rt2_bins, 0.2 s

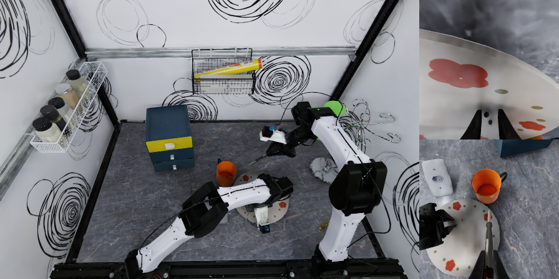R 381 -173 208, 4 59 -80, 100 -8 -1, 9. L 256 -114 19, 28 9 -95, -21 98 4, 22. Camera -119 74 886, 64 -1 -77, -1 -100 1

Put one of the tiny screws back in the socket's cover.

0 128 128 128 128 128 128 255 129 128 128 128 128 127 198
